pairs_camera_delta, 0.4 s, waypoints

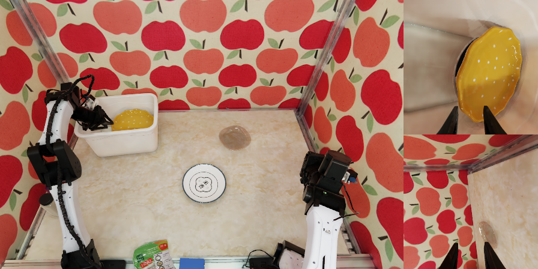R 361 79 763, 21 -36 91, -10 92 39, 32. L -401 -45 979, 43 25 86, 83 -49 -27, 32. Camera 858, -1 -64 -76

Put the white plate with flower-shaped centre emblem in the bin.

R: position x=+0 y=+0 z=+0 rotation rx=-0.1 ry=+0.0 rz=+0.0 grip=+1 | L: position x=+65 y=-40 z=-61 rotation rx=+10.9 ry=+8.7 rz=+0.9 grip=+1
